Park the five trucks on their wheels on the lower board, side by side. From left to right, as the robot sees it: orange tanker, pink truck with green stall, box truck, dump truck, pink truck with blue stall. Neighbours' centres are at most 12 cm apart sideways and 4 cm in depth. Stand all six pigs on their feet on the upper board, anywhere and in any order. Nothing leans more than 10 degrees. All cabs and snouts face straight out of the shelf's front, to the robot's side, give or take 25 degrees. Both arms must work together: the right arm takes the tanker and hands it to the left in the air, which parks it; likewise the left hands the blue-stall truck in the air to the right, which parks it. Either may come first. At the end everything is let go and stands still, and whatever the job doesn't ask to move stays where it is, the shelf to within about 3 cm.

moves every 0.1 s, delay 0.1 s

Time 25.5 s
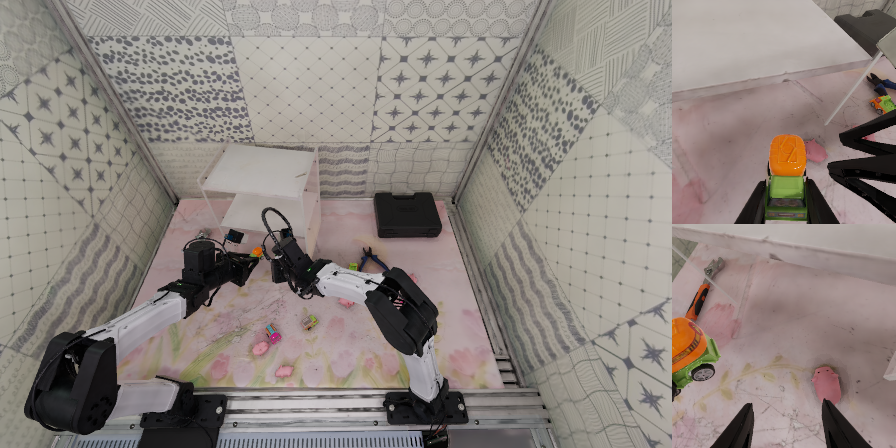C551 R456697373451566556587531540050 L442689370547553570586490449028

R486468504505500510500 L499508494497502500490
R487468504505500509500 L499507495
R487468504506499509500 L499507496
R487468504506499509500 L499506496
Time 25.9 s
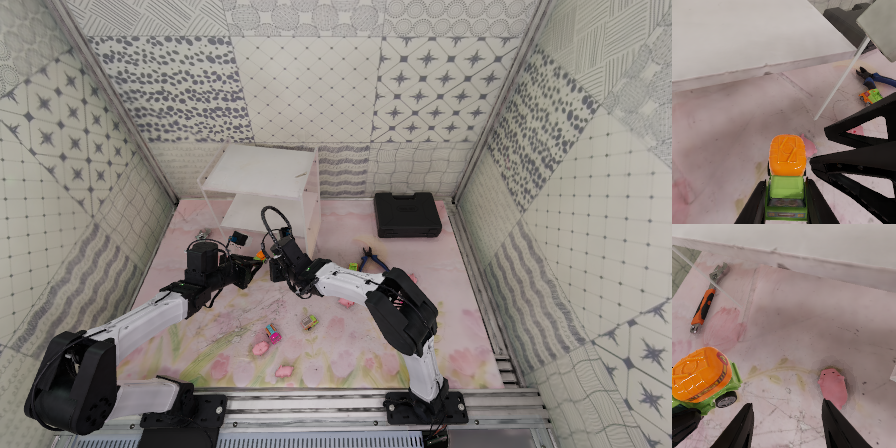C551 R455696373450566556586533539050 L443690369550554568584489447028

R489471504506499508500 L499506497
R492477503504500506500 L499506497
R495487503503500504500 L499505498
R498497501 L499503499
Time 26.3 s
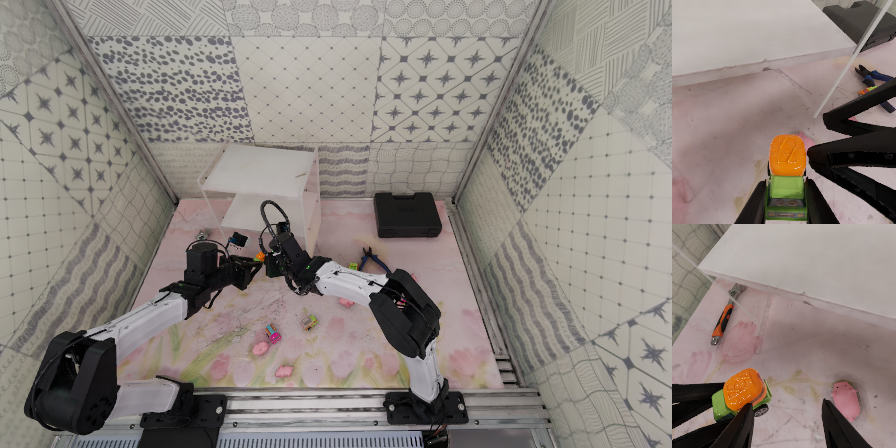C551 R453689374445559559584537541050 L443691368550554567584489447028

R501504500
R501506499
R502506498
R502506498
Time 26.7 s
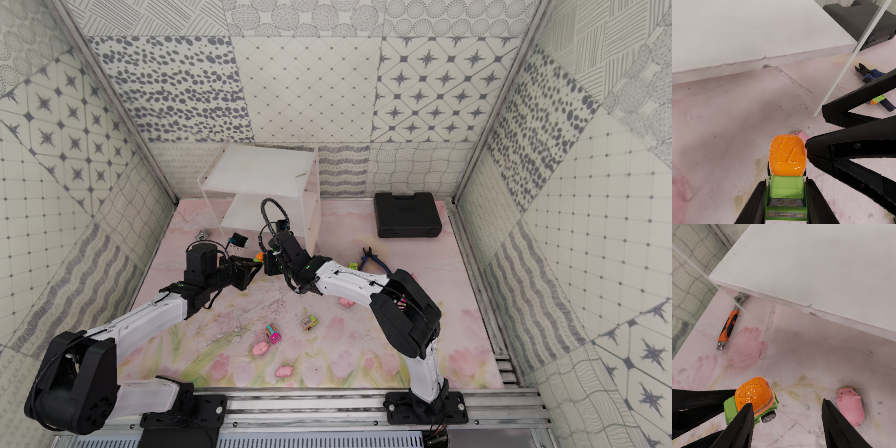C551 R452687374444557560583538541050 L443691368550555567584489447028

R504508499500499496500 L497498502501498500490
R506511500501499494500 L494494504502496500490
R512519502505496488500 L483483512507490500490
R518527505509493482500 L472472519511484500490
R523535507511491477500 L458456527516477499490
R525537511511490475500 L449443532520471498490
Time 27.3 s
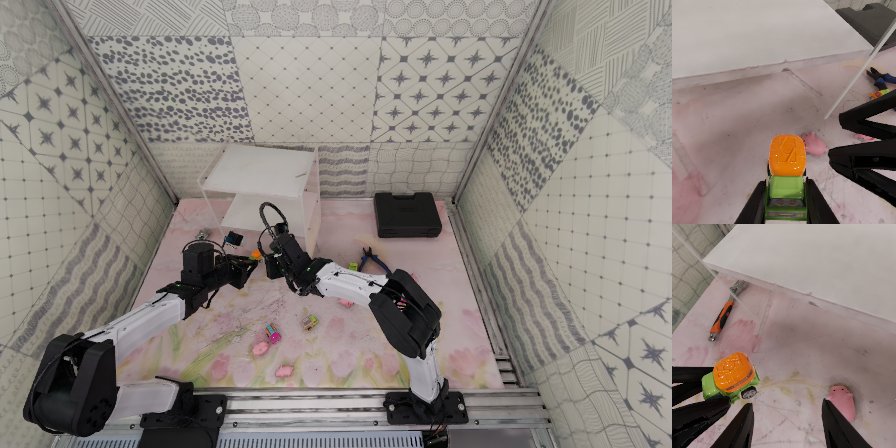C551 R453691373445560559583529547050 L438689370544553572588491453028

R523534513509492479500 L447448535519470499490
R522534513505494482500 L448455538518471500490
R517532509502497486500 L459469534514477501490
R512529505499498490500 L469481529510482502490
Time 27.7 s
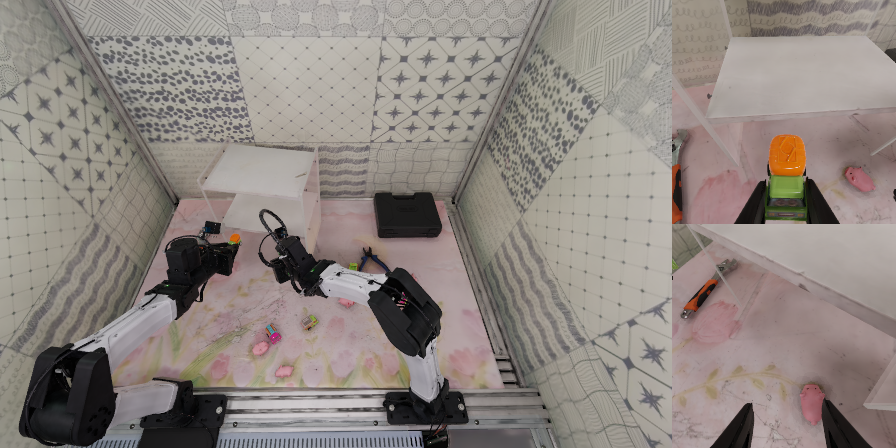C551 R458696375449562560581512557050 L424681378523543587597498475028

R509525502498499493500 L481488519506488501490
R508523502497500494500 L489486514506492500490
R508523502497500494500 L492481511506494499490
R508522502497500495500 L494480510507495498490
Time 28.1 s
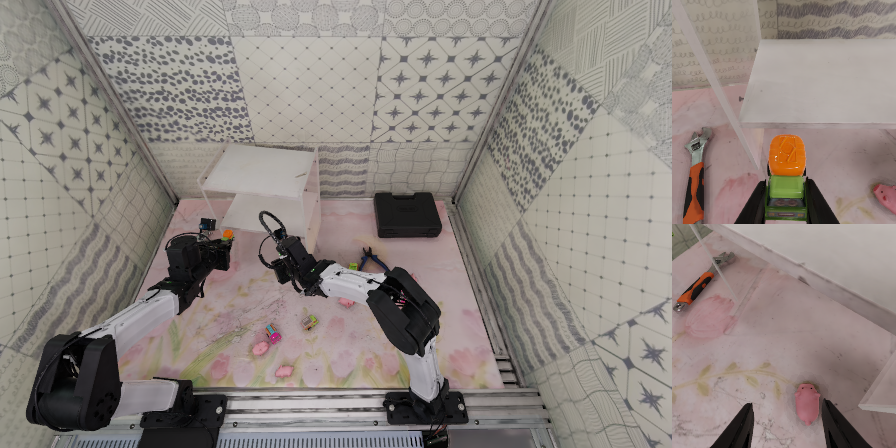C551 R458697375450563560581510558050 L419682382514543589599501484028

R508522502497500495500 L495481510506496498490
R508522502497500495500 L496482509506496498490
R509522502497501495500 L496482509506496498490
R508520501497501495500 L497484508505497498490
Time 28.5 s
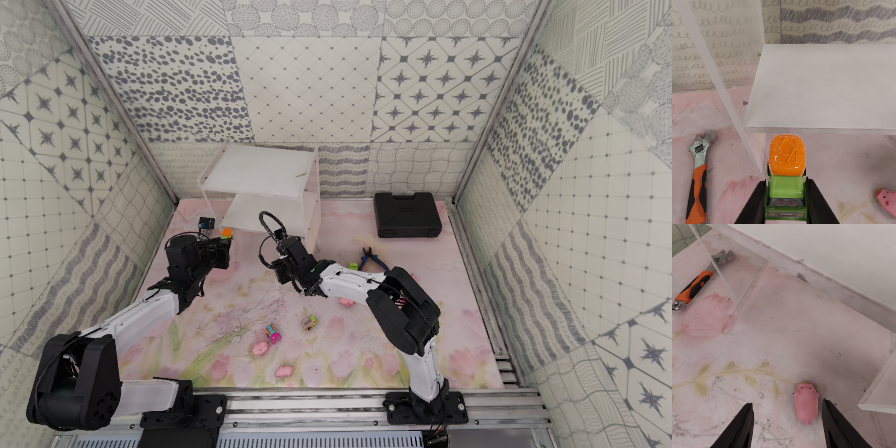C551 R459698375450563559581509558050 L418681383513541590599501485028

R506514500498500496500 L498489505503498499490
R502506499 L499496502
R501502499
R501501499 L500502499
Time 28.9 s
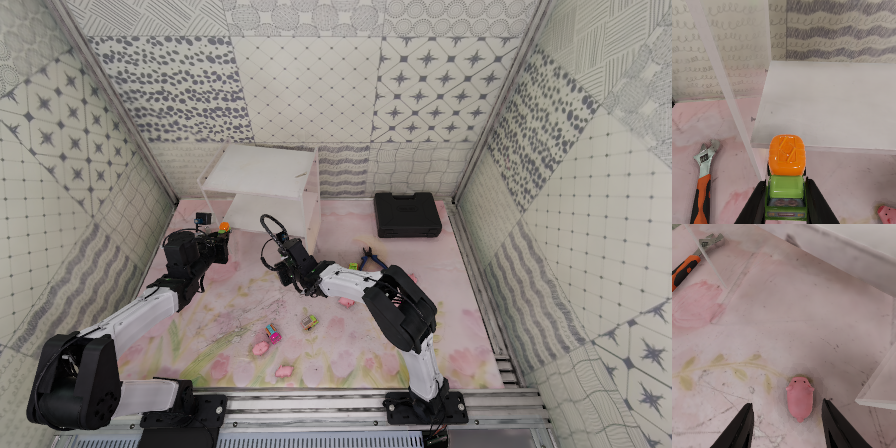C551 R460702376453566558581507558050 L418677385511537592599501488028

L500502499
hold
L500502499
L501502499
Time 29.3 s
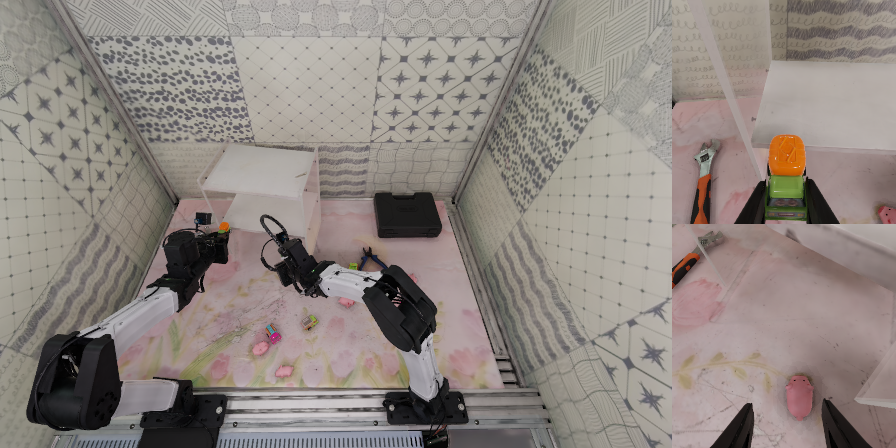C551 R460703375453567558581507558050 L418677385511537592599501488028

L501502499
hold
hold
hold
hold
hold
L500502499
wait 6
R501500503500501499500 L502498507502500500490
R503501506499502496500 L503496514503500500490
R505508510499503494500 L506495525504499499490
R506513514500504492500 L509489534506499499490
R501516518502504495500 L511485539508499499490
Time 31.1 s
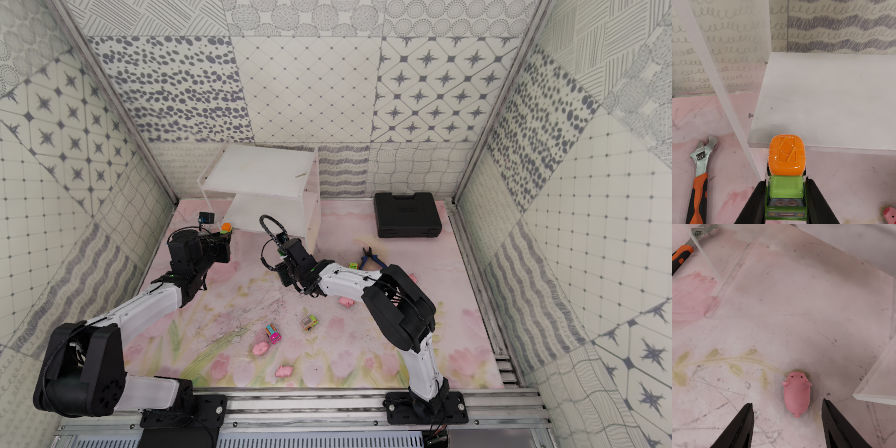C551 R461704376456569557582505557050 L418680388510540591599501488028

R496517519504503498500 L512486539508499499490
R493520516505502500500 L510491535507500499490
R491520515505501502500 L508495531506500499490
R492519512505501502500 L505496523505500499490
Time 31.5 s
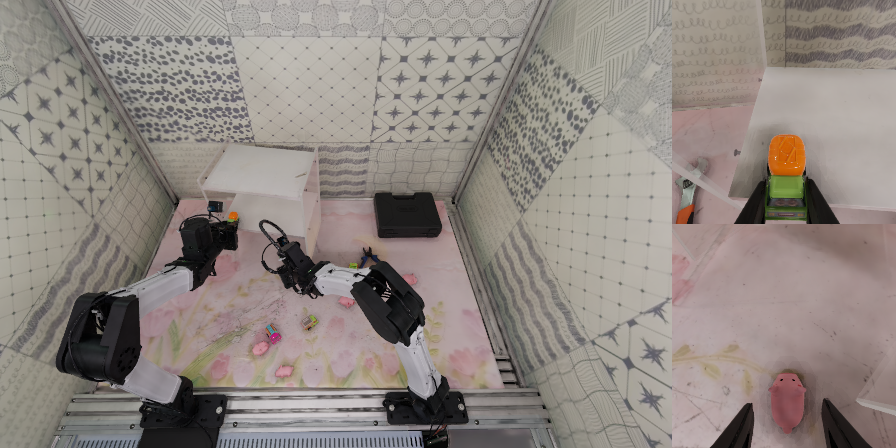C551 R461714378460572557583502556050 L421681399510537592599502488028

R494520510504501502500 L505497517503500499490
R497516507503501501500 L504498509
R499513505 L504498505
R500507505502501499500 L502499503
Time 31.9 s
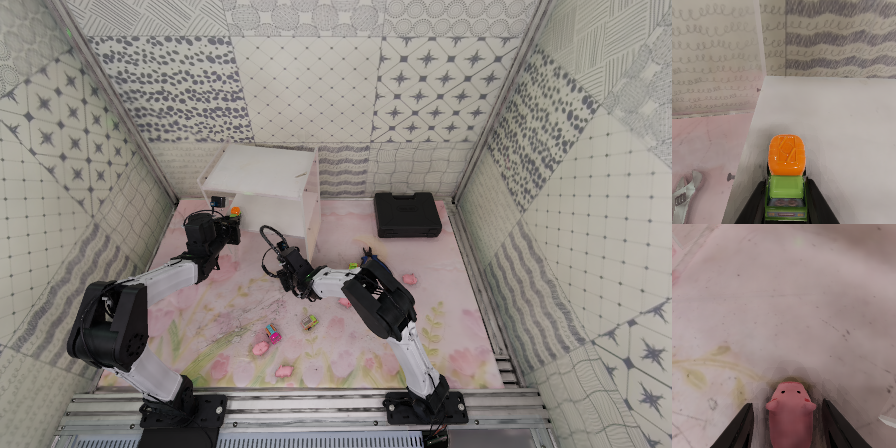C551 R460720380459571558583502556050 L421681404510536593599502488028

R500503504 L501499503
R500502504 L499500503501499499509
R500501504 L499500503
R500501504 L499500503501499499514
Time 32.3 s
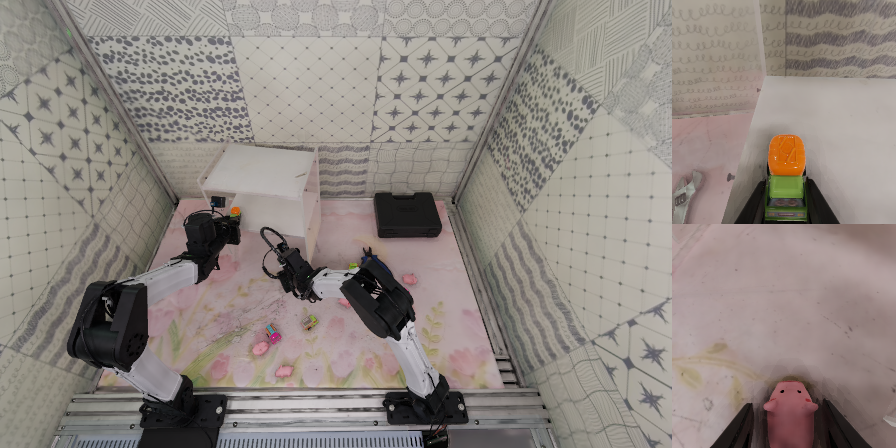C551 R460721379460571558583502556050 L421681404510536593599502488029

R501501504 L499500502500499499514
R501501503501501499485 L499500502500499499509
R501501503501501499485 L499500502
R500501502500501499476 L498501498
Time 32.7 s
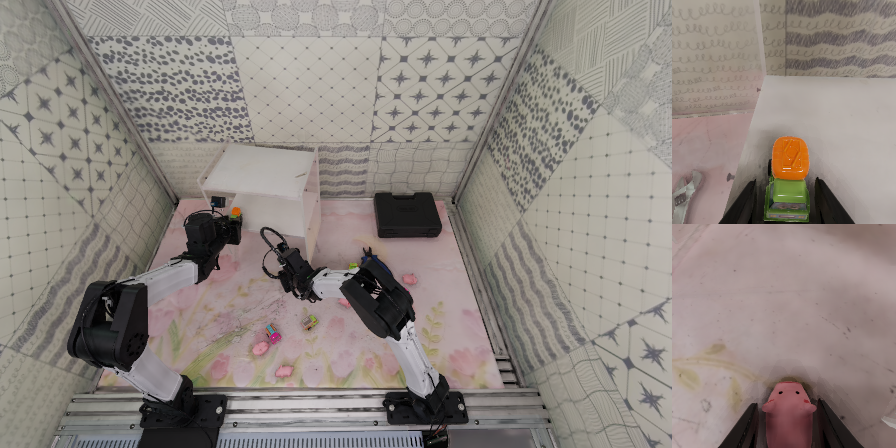C551 R460722380460571558583501556040 L421681404510536593599502488042

R500500502500500500484 L498502493
R499498502500500500491 L497501485499499500500
R499497502 L496501476
R499493501 L495494465499499500500
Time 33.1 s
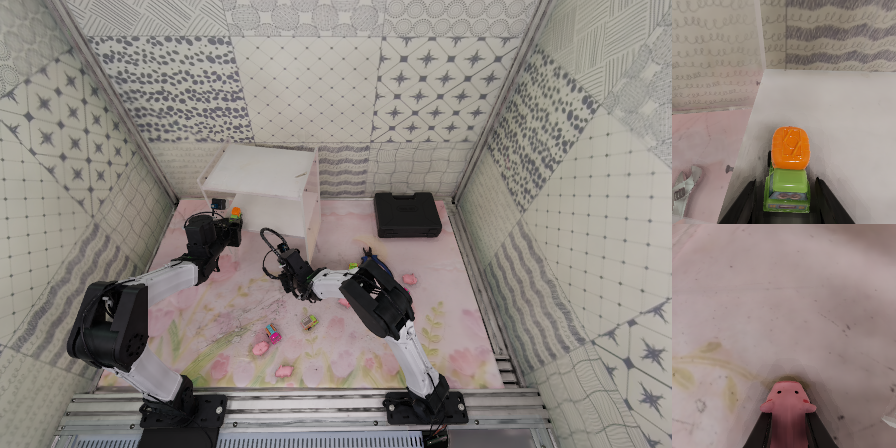C551 R461722380461571558583500555022 L421683402510537592599501489042

R500490501 L494494457
R500481500 L502507446489500494500
R500471500 L510523438480500488500
R503461492497495498500 L520536436470498481500
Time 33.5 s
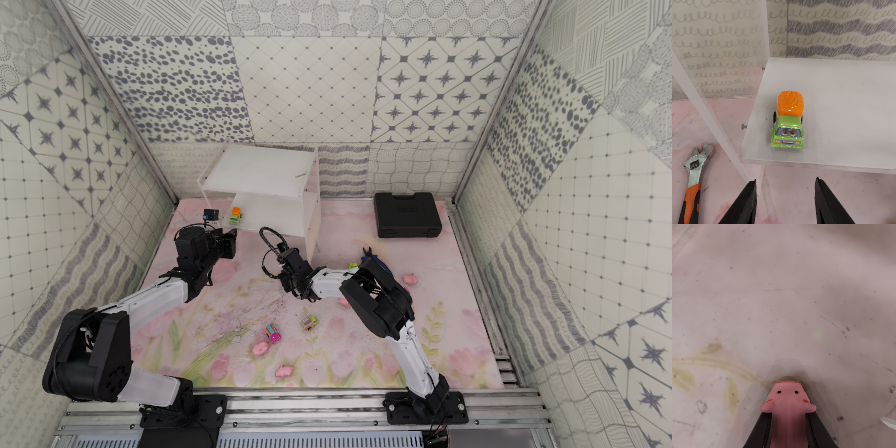C551 R460722380462572558583500555022 L419681389510540591599499490042

R506452483494490496500 L526545435463496477500
R519454460489475492500 L529545438459494476500
R531462440484461489500 L527542438457491476500
R544469434487454491500 L528533442456488479500
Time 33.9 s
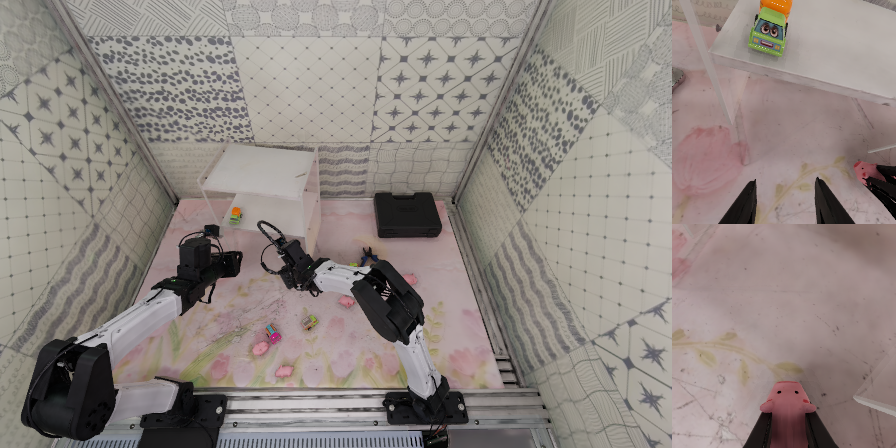C551 R464712376460577550577498564022 L427691372517563575597477497042

R550476433491452495500 L530525444456486481500
R552485434496453500500 L533523444455485485500
R549487435501453505500 L534529440452484488500
R544496432503453508500 L533532433448483493500
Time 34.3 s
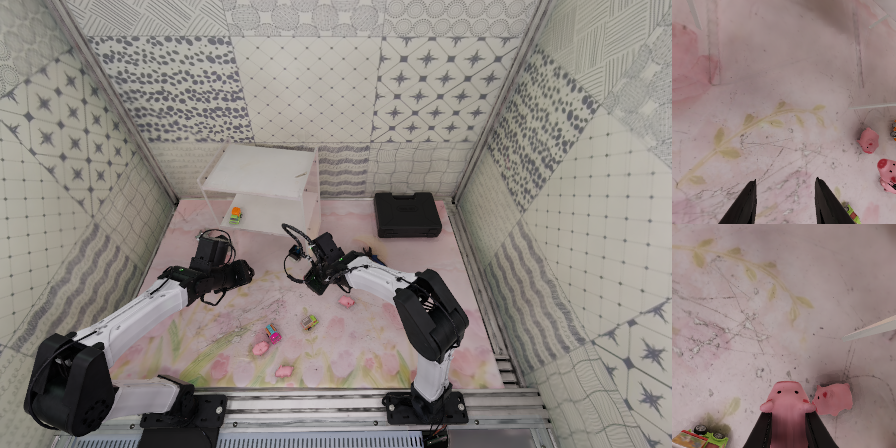C551 R482705361451583527546498589022 L438696359524584549591463519042

R540503430503452511500 L531529427446482497500
R532511427501454512500 L526523428449482502500
R527516425499456513500 L521518430452482506500
R517513429497461514500 L512512439460485508500
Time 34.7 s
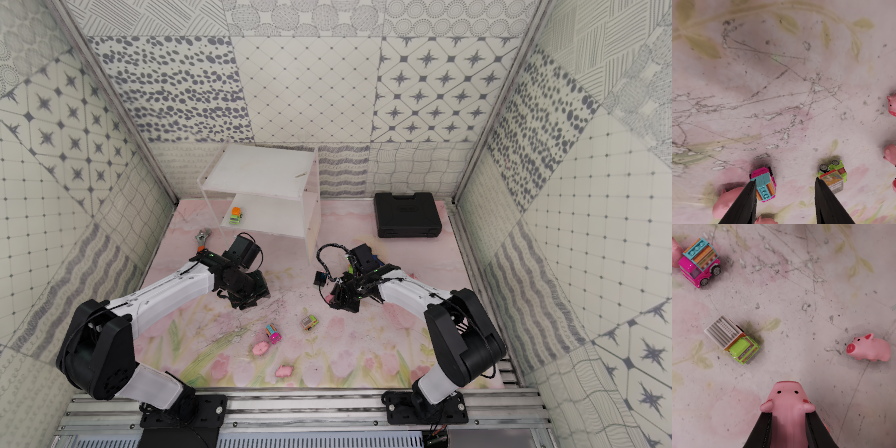C551 R498709345440580507509498600022 L450704343524597510585475546042

R511508435495466515500 L507506449467487509500
R504499449495475514500 L500502461477490508500
R501496459495482512500 L497499471484493506500
R499494469494488509500 L495499479489496505500
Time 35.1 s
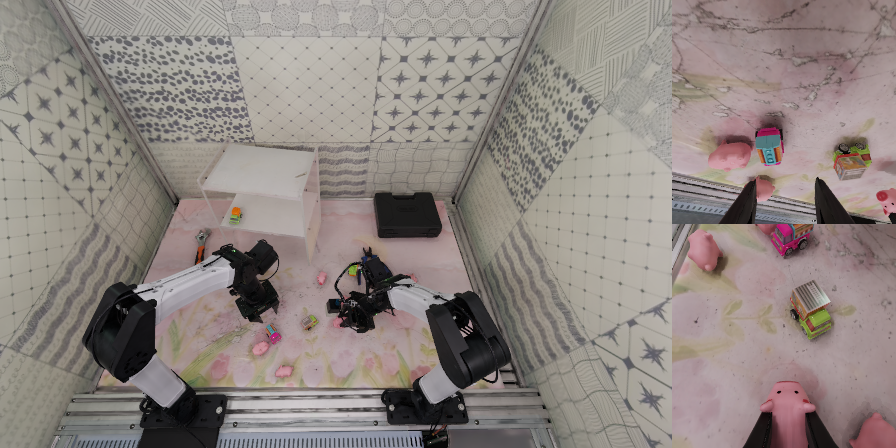C551 R504714331435575489481498598022 L454706333519597487580492559042

R498494475494493507500 L495499483491497504500
R498494479493496506500 L496499486492499503500
R499494481493497505500 L496500486493499503500
R499495482493498504500 L496499487493500503500
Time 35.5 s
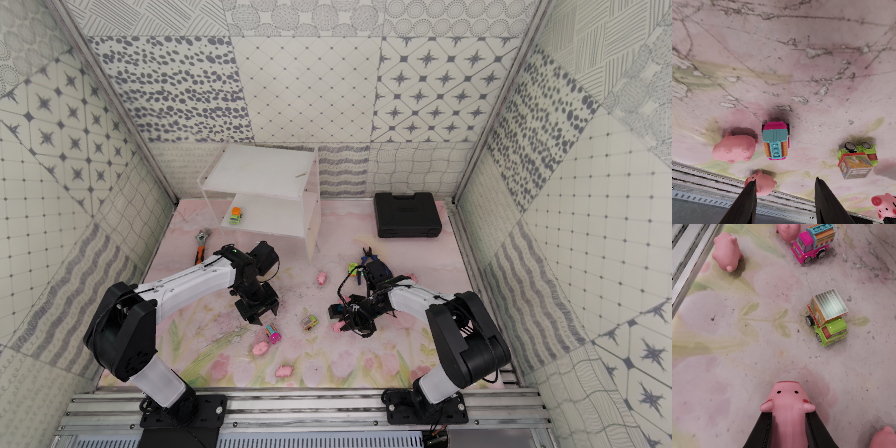C551 R504713329433573485474496597022 L454706332518597484579495562042

R499495482492498504500 L496500488494500502500
R499495484493499504500 L497500492496500502500
R499495489496499503500 L498500495
R499496494 L499500497
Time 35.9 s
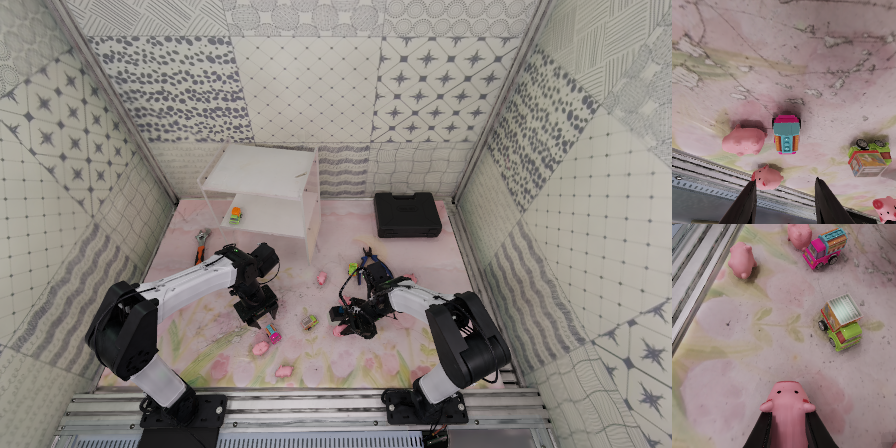C551 R504713325432571480473501596022 L453706329517596479579500562042

R499497499
hold
hold
hold
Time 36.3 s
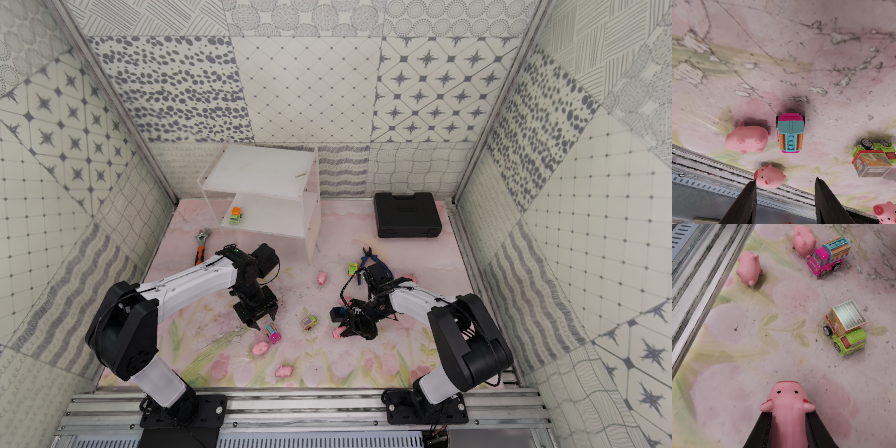C551 R503712324431569479472502596022 L453706328516596478578501562042

R500506503502500499500 L501503502501499499500
R499511505504500498500 L502505504501499497500
R499518505505499497500 L503511505501498496500
R499524506506499496500 L504516504501497495500
R500527505505500495500 L503522503501498496500
R500527503504499496500 L502524504501497497500
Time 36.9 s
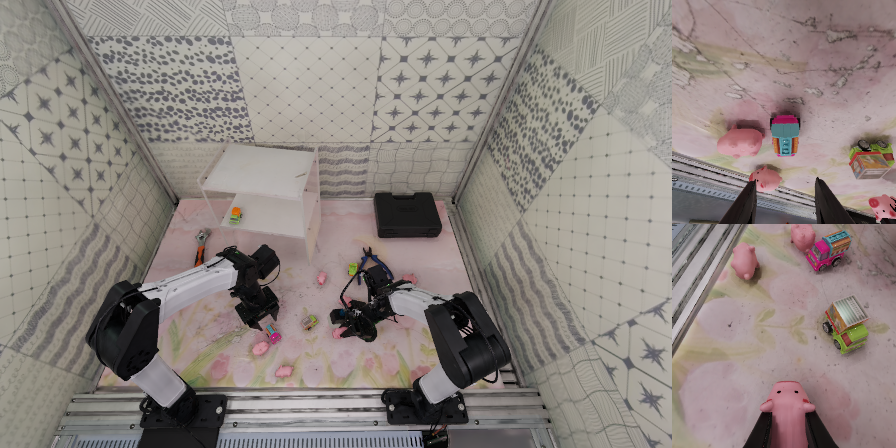C551 R503715324431570481472499596022 L454708328519596479578499562042

R500522502503500496500 L502524505502498498500
R500518502502500496500 L501525504
R501513501501500496500 L501523503
R501510501500500496500 L500521502501499499500
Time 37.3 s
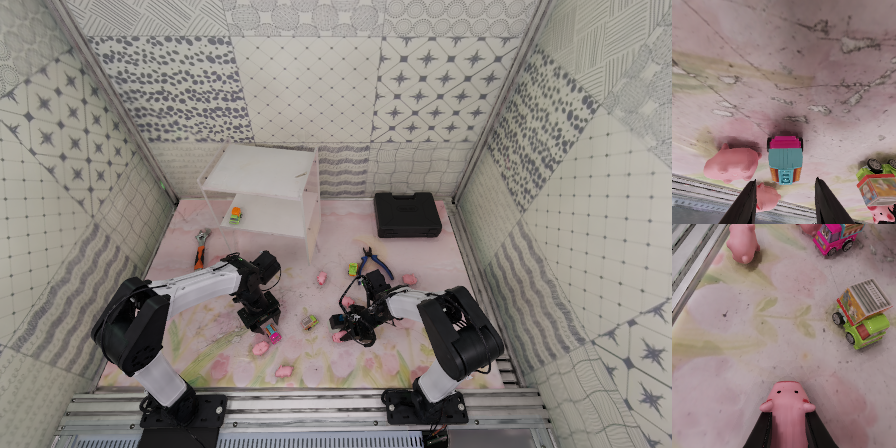C551 R503720324432571481471498596022 L455715328519596479577498563042

R502508501500501496500 L500516501
R502507501500501497500 L499512500500499499500
R502506501500501497505 L498508499
R502506501499501498505 L498505499
